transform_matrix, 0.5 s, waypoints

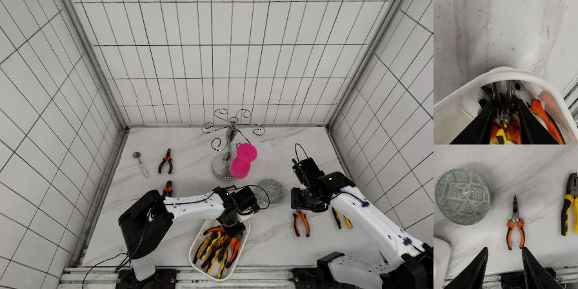R 221 -246 130, 25 -4 -97, -14 -99 1, 50. L 161 -2 41, -1 -18 -98, -89 -45 9, 35. Camera -132 57 884, 65 0 -76, -1 -100 -1
right matrix: 0.956 -0.144 0.255 0.221 -0.138 -0.990 -0.043 -0.246 0.258 0.006 -0.966 0.130; gripper: 0.050
left matrix: 0.464 -0.886 -0.011 0.161 -0.873 -0.455 -0.176 -0.002 0.151 0.092 -0.984 0.041; gripper: 0.035

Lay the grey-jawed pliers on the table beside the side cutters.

right matrix: 0.957 -0.144 0.253 0.221 -0.138 -0.989 -0.045 -0.246 0.257 0.008 -0.966 0.130
left matrix: 0.463 -0.886 -0.008 0.164 -0.874 -0.455 -0.171 0.000 0.148 0.087 -0.985 0.041; gripper: 0.000
